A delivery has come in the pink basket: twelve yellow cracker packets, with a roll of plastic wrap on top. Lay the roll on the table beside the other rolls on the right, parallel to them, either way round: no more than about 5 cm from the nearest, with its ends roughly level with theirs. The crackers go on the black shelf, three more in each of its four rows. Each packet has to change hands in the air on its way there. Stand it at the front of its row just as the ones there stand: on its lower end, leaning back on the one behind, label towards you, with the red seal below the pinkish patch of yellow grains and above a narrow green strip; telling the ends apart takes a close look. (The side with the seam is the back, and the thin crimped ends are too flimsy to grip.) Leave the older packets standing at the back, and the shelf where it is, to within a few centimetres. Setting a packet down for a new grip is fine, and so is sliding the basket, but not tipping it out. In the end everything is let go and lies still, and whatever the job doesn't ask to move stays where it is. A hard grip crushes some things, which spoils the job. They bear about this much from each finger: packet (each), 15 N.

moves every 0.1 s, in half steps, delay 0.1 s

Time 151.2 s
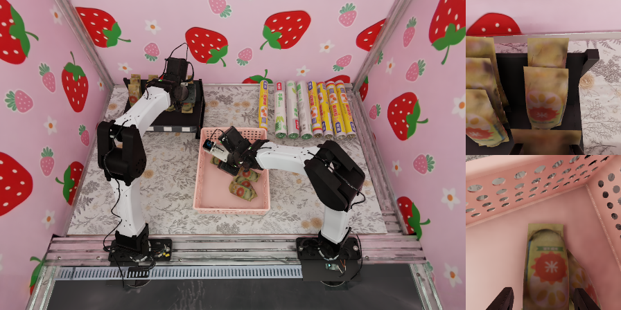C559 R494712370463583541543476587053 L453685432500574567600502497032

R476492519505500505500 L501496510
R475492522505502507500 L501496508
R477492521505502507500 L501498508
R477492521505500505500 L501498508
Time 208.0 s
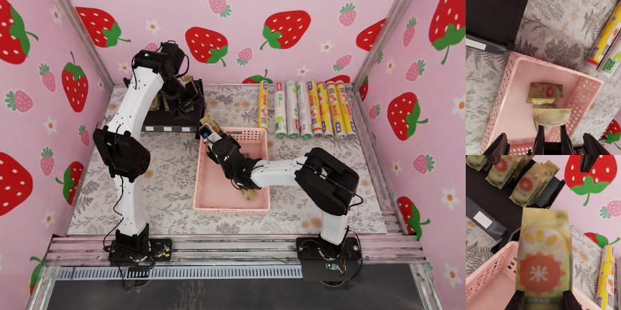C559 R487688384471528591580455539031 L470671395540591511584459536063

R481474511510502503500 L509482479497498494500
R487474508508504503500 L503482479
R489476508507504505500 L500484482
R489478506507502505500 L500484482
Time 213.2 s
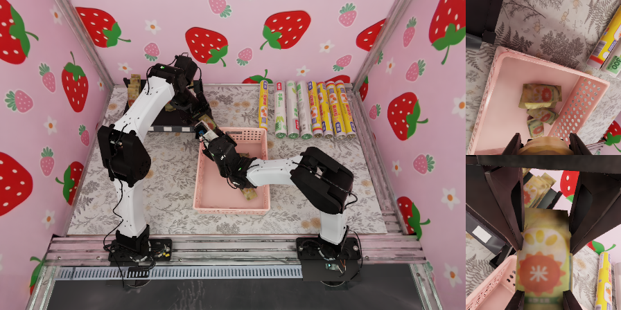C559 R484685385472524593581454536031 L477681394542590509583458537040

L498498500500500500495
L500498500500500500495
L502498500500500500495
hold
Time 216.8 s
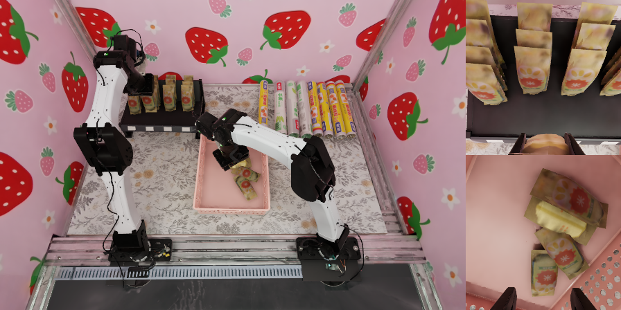C559 R502699359510599507585488551048 L421675423502590543600499499032

R539524457464510485500 L477556527495504507500
R528516466474506487500 L481540523499502506500
R523514475481506490500 L484534518
R522512481487504492500 L484534516497502504500
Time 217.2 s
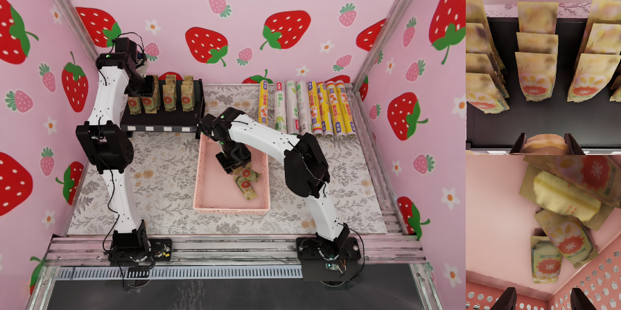C559 R504702355513599496586490550048 L420678425501591542600500498032

R522516483489504491500 L485536512495502505500
R522520485489504489500 L485536510495500505500
R522524485489504489500 L485536510495500505500
R522522485489504489500 L487532510495500505500
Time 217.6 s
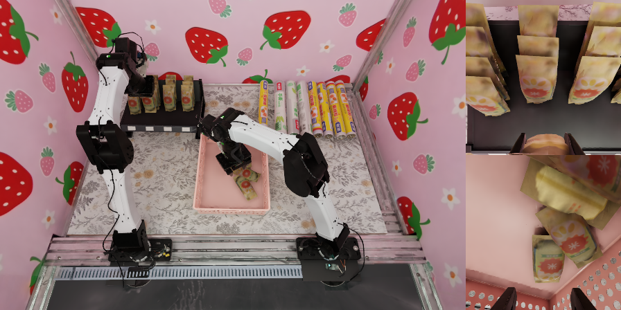C559 R504703355513599494586491550048 L419679425501591542600501497032

R522518485491504491500 L491524507
R522512487491504491500 L494512503
R520510487491504491500
R520508487493502491500 L500492500
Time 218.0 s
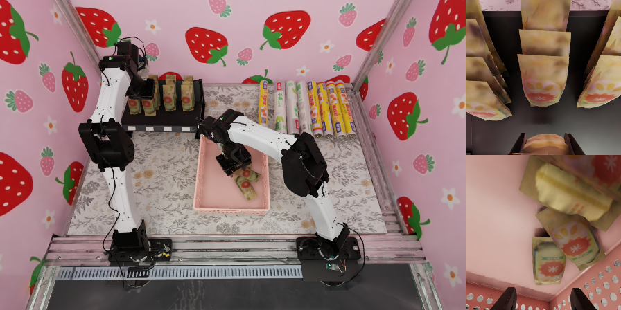C559 R504705355514599493586492550048 L418684426499592540600502497032

R520506487493502491500 L500492500
R520506487493502491500 L500492498
R517506490493502493500 L502494498
R513504492495502495500 L502492498
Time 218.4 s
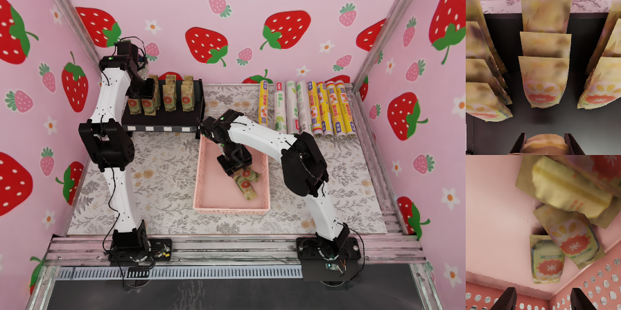C559 R506705354515598491586491550048 L418683426499592540600502497032

R507502493 L502494498
R503500496 L502494498
L502494498
L502494498
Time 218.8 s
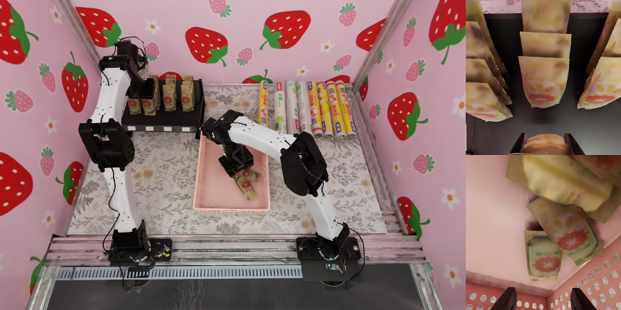C559 R507706353518598489587490549048 L418683426499592540600502497032

L500494498
L500494498
L502494498
L502494498
L502494498
L500494498
L500496498
L500496498
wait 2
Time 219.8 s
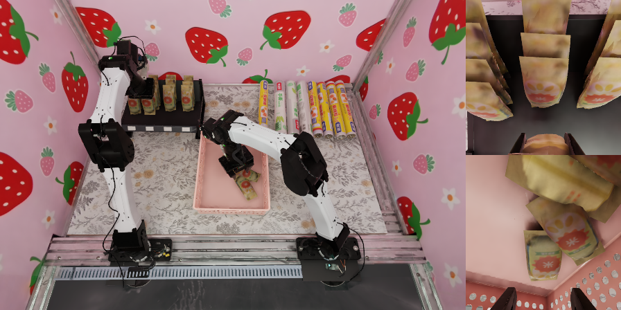C559 R507706353518598489587490549048 L418683426499591540600502497032

hold
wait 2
R500504500 L501506504
R500510498 L501506506
R501514496 L499508510
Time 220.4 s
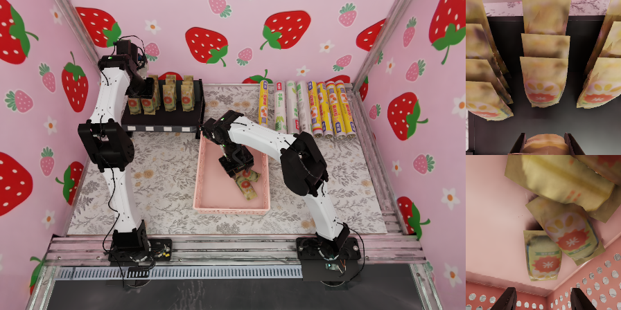C559 R508706353518598489587490549048 L418682426499591541600502497032

R500512498 L500508512
R498510498 L500512516
R494506501505500505500 L500522516
R494504503505500505500 L500532516494500497500
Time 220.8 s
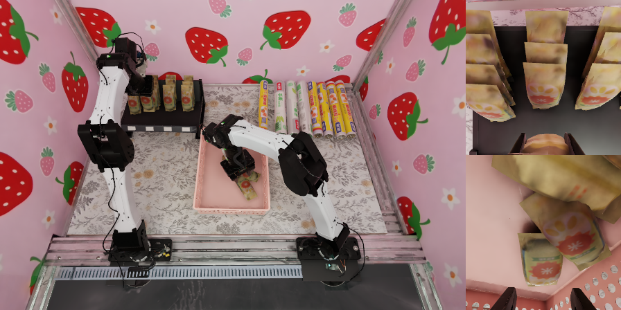C559 R509710351520597487586489549048 L418679427499590543600503497032

R494504503505500505500 L500542514492500497500
R492502503505498505500 L500542514492500497500
R494504501505498505500 L498540514492500499500
R494504501505498507500 L498538516494500499500
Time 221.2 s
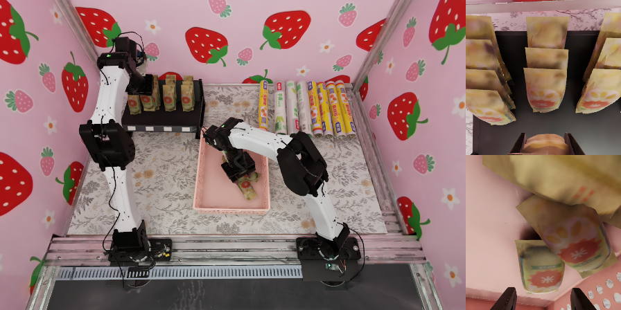C559 R509713351520597487586489549048 L417680429499590543600503497032

R494506501505498505500 L498538516494500499500
R492498503505498507500 L500538514494500499500
R489496506507498507500 L500540516494500499500
R492500503507498507500 L500542516494500497500
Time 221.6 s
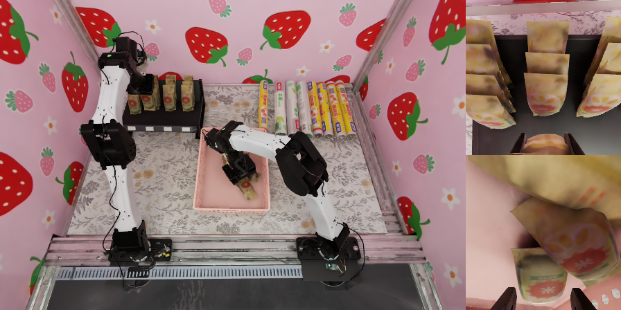C559 R510716350520597487586489549048 L417681430499590544600503497032

R492502503505498507500 L498542516494500499500
R492502503505498507500 L498542516494500497500
R491500505507498507500 L500542518494500497500
R491496505507498507500 L500540516494500499500
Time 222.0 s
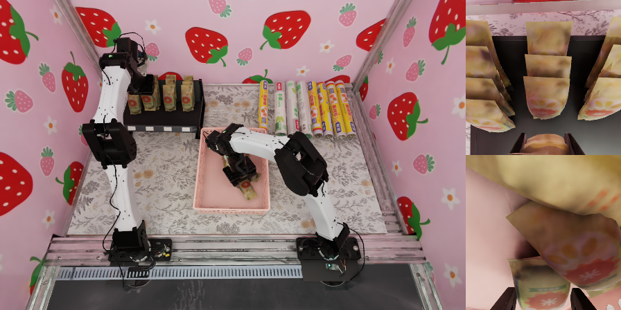C559 R511719350520597487586489549048 L417682431499590543600503497032

R492496503505498505500 L502542512494500497500
R491498505505498505500 L501544506494502497500
R492500503505498505500 L503546506494502497500
R494504503505498505500 L501544506494500499500
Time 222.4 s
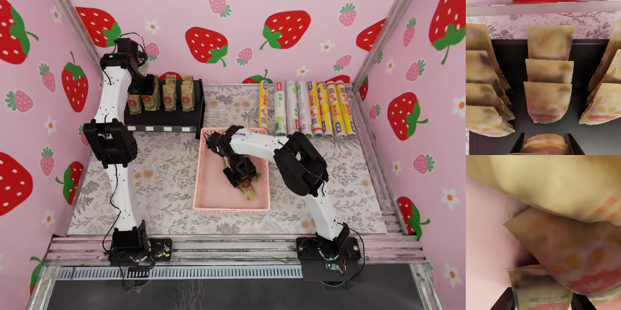C559 R511720350519597487587489549048 L417684431499591542600502497032

R494500503505498505495 L501526510
R494498503504498503495 L502516512
R494498503504498503495 L501516510
R497498504504498501495 L501516508
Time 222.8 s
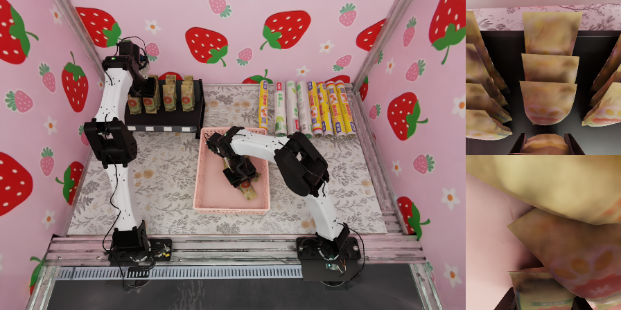C559 R510721350518598487587491549043 L417687431499591541600502497032

R497498504504498501495 L501514508
R499498504504498501495 L501514508
R499496506504498501495 L501514508
R501496506504498499495 L501514506
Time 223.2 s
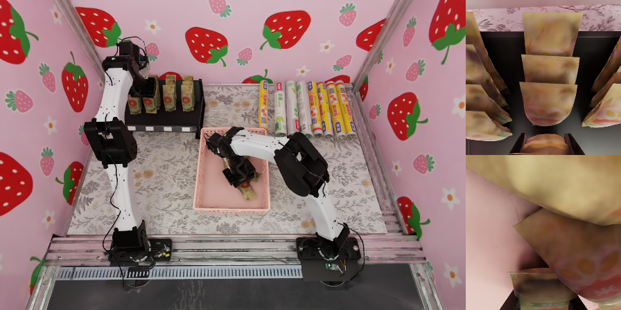C559 R510721349517598487587491549036 L417687432499591541600502497032

R501496506504500499495 L503514506
R501496504 L503514504
R501496504 L503514504
R501496504 L500508502
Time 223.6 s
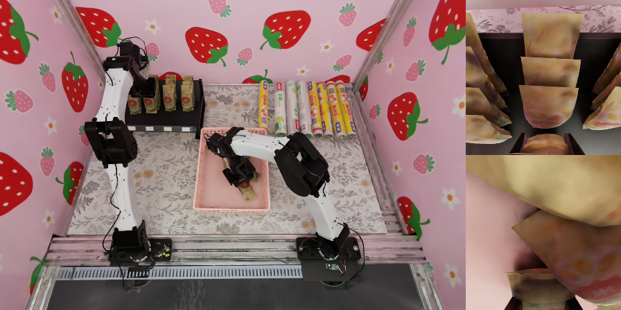C559 R510721350517598488587491549032 L417688432499591541600502497032

R500496502
L500494502502500498521
L502494502502500498521
L502494500502502498511
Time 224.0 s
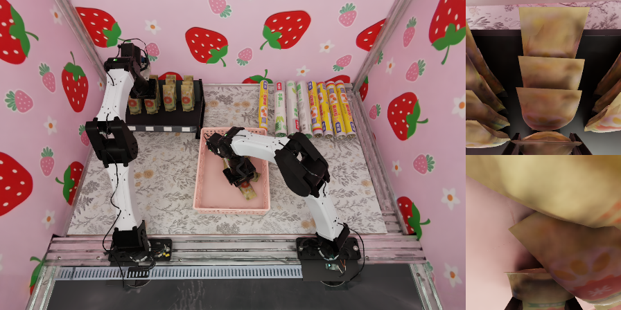C559 R510721350518598489586490549031 L417689432499591541600502497046

hold
hold
hold
hold
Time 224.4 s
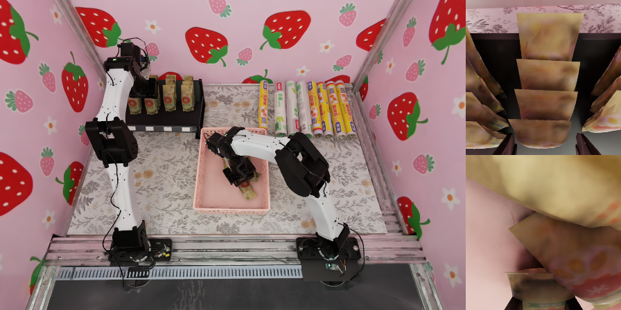C559 R510721350517598490587490549031 L417688433500591541600501497052

hold
hold
hold
hold
L498496498
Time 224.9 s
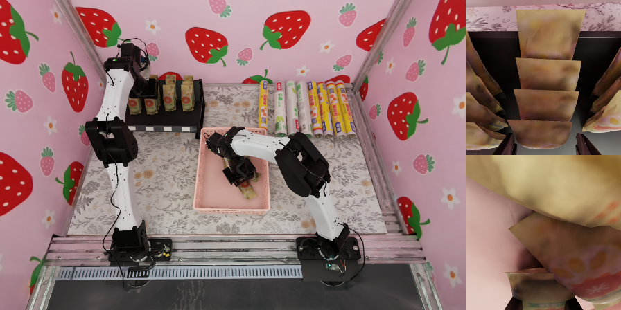C559 R510721350517598490587490549031 L417689432501591541600501497052

L500494500
L500494500
L500494500
L500494500
L500494500
L500494500
L500494500
L500494500
L500494500
L500494500
L500496500
L500494500
L500496500
L500494500
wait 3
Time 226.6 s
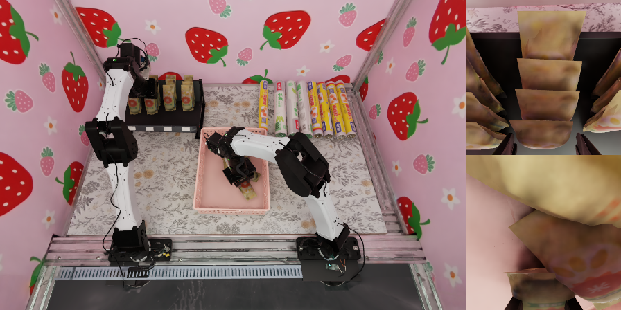C559 R510721350517598490587490549031 L417689433500591541600501497052

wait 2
R496484499 L501484492
R494466497 L500468486
R489438495501502504500 L501448480500498500512
R482416498501506508500 L501436474500498500512
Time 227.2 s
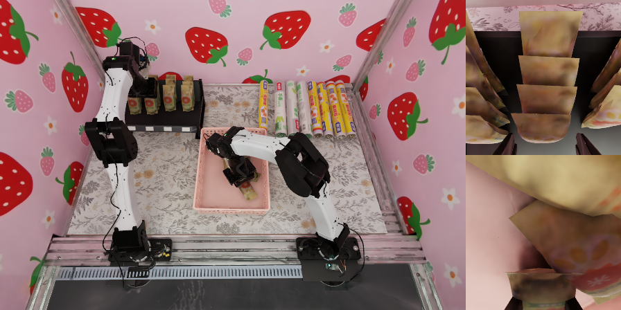C559 R510719349518598489586489549031 L417686432500591541600501497054

R485418506502518516500 L503434461499494496507
R489432511499528520500 L507444449497488490500
R497462508498524514500 L506476455491488491500
R496476519496530519500 L511488460496480482500
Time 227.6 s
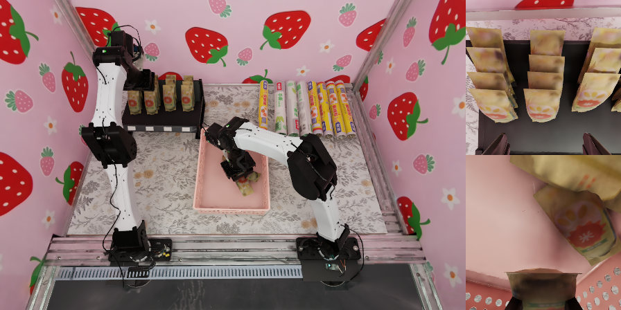C559 R508707349510599489590496543031 L417673428500589545600500498063

R492480527499534524500 L515502464501472474500
R488476534500540532500 L520510465506464467500
R485472538503544536500 L521494479516460466500
R477474541503544538500 L523486493524456465500
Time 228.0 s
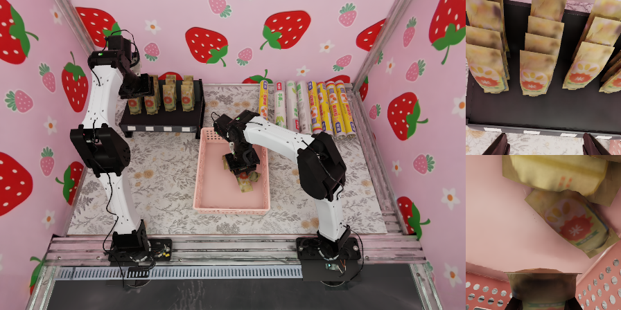C559 R508703352495599487597508525031 L420673417505591542599489512063

R472476544503544538500 L526488497524456465500
R468478549501544540500 L530496496521456463500
R465476553501544540500 L532496496519456463500
R463474557503546540500 L539496493519456463500
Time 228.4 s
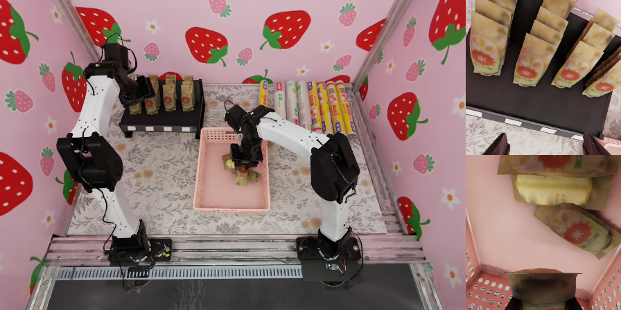C559 R507699356480597489598521506031 L422671413508586550592475529063

R460472562503546540500 L545496492519458463500
R456470566504546542500 L547496490519458463500
R453468571506546542500 L547496490519456463500
R450466575506546542500 L549498489517456463500
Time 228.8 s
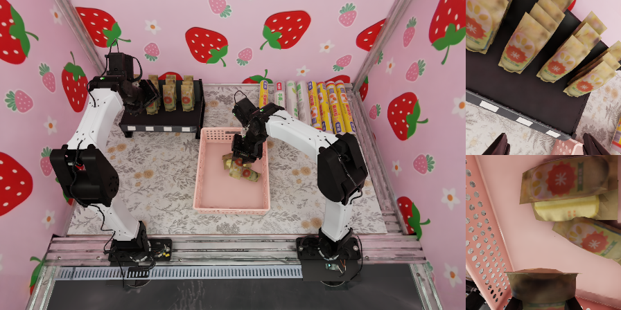C559 R503696362463593495592536484031 L429671408511581558580458543063

R448464580506544542500 L549498487517454463500
R445460586508546543500 L549498487517454463500
R445460590508546543500 L549500485517452463500
R442462593508546543500 L551500487515452464500
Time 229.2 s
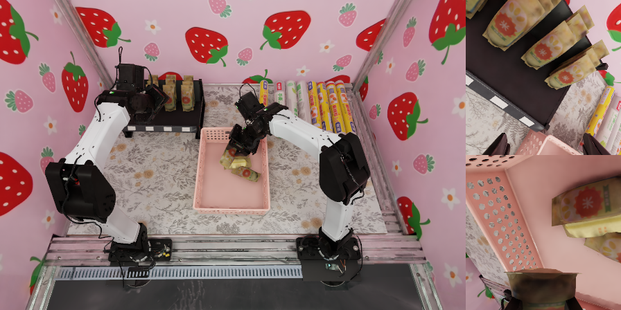C559 R497693370448585505579550465031 L438670403513575565563443553063

R440458597508546543500 L553500487515450464500
R437462603508546543500 L555500487515450464500
R436466607506546542500 L554502483515448464500
R434472612506546542500 L554502483515448464500
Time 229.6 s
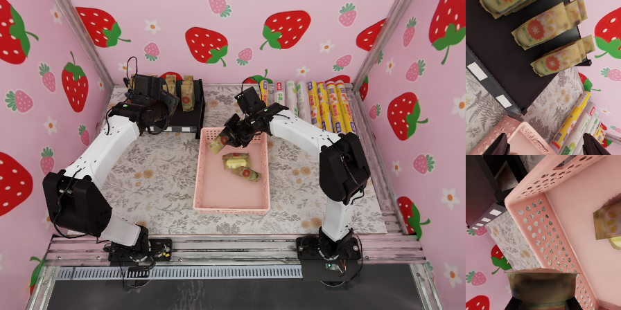C559 R490687380437575519560563450031 L449669398512569572543431559063

R431472616507548539500 L552504483515448464500
R446472596510538531500 L529506494513458474500
R448466596512536531500 L524508495511458476500
R449466587512532529500 L522508495509462479500
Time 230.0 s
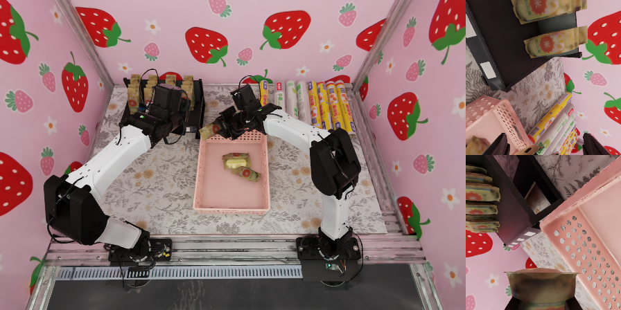C559 R483685391432567531539568438031 L459668394509563577522423560063

R451470587514530526500 L525510493510464481500
R456476580513528522500 L524520501506470483500
R463480572511524521500 L513526510504472487500
R466482565511522519500 L508534517503476490500
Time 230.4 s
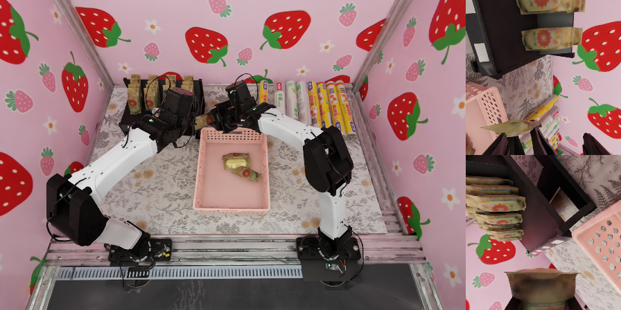C559 R478682398430560540525572435031 L464666393505559581507419559063

R471484558512518517500 L511538519501480494500
R474486550512514513500 L510536517501484496500
R478488547511512511500 L506536517500488498500
R478488547513512510500 L505536520500490500500
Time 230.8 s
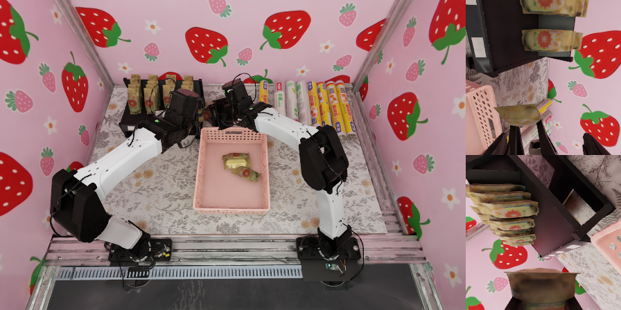C559 R475681402430557544517573433031 L466667394502557582499418557063

R478490545513512510500 L503540522500492500500
R478492545511512511500 L503542524498492500500
R479494541511508511500 L500538518498492502500
R483492539513506508500 L502536512498494502500
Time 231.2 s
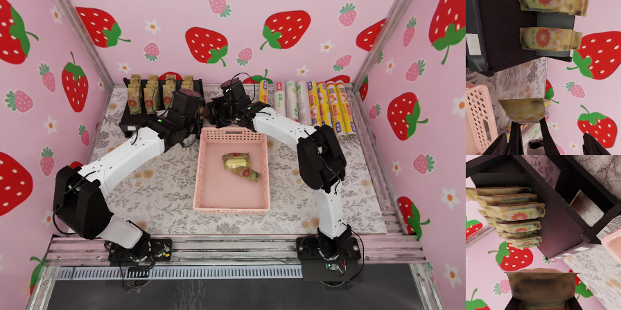C559 R474680404431555547512573433031 L467669396502557582497418557063

R484494534513506506500 L499532510498494502500
R486494534513506506500 L499530508498494502500
R486494532513506506500 L497532506496494503500
R486494532513504506500 L497534506496494503500
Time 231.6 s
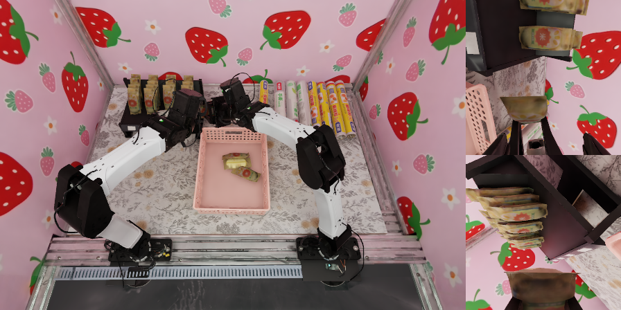C559 R474680405431554548511573433031 L467669397502556583497417556063

R488494528511504505500 L497532504496494503500
R490492519509502505500 L498524502
R496488513506502503500 L498508502
R499488506
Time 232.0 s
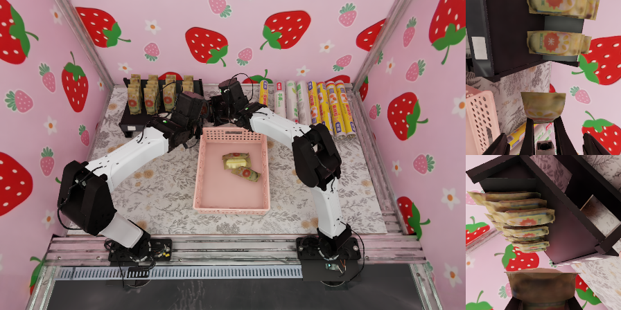C559 R472680408431551551509576436031 L466673397499558582496418558063

R500494502
hold
hold
R502504498
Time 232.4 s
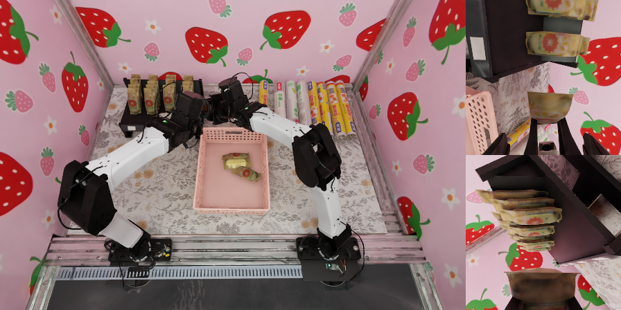C559 R472679409431550552508577437031 L466673398499557582496418557063

hold
R500504498
hold
R502504498
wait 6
L502508518500504500500
L504514534500508500500
L507514535500508500500
L509512539502510500500
L513500537504510497500
L513494539506508497500
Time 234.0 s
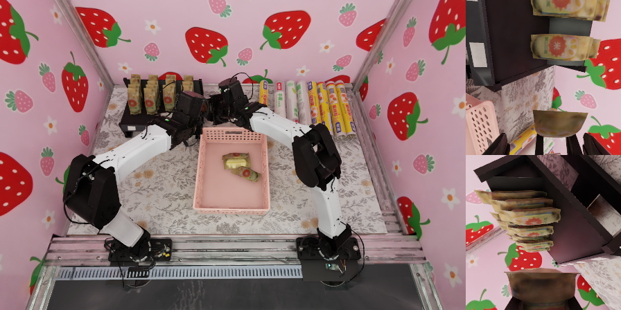C559 R472679409431550552508577437031 L466678401500559580497420559063

L511492537506506497500
L512488529508506497500
L511488525508506497495
L509488525508504497495
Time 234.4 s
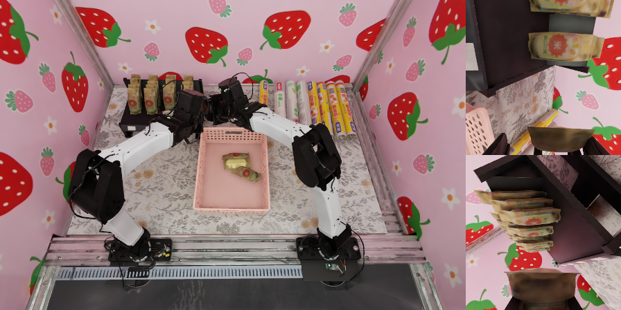C559 R472679409431550552508577437031 L466680405501559580498420559063

L508494527506504497495
L508496527504504499495
L507492525504504499495
L509484521506504497495
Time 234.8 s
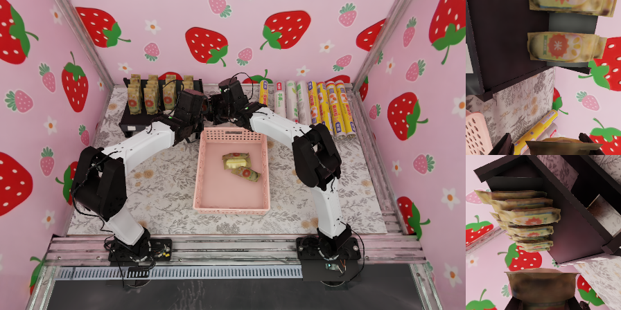C559 R472679409431550552508577437031 L466682407501559580498420559054

L508482517506504497495
L506482515506504497495
L506484515506504497495
L506484513506504497495
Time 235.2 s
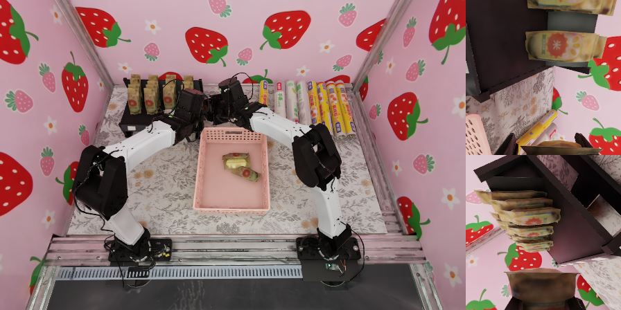C559 R472679409431550552508577437031 L467681408501559581498419559048

L506484513506504499495
L506486511504502499495
L505490507502502500495
L503496504502500500495
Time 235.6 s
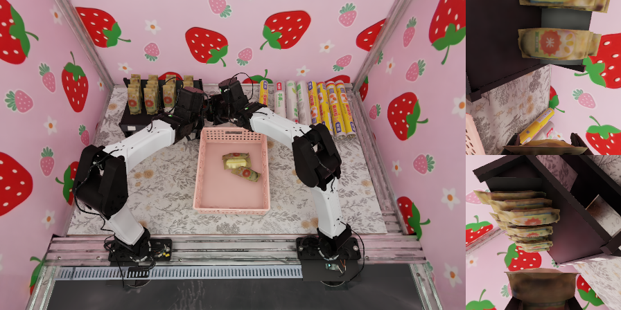C559 R472679409431550552508577437031 L467680409503557582498418558041

L500500500500500500495
L500500500500500500495
L500498500500500500495
L500498500500500500495
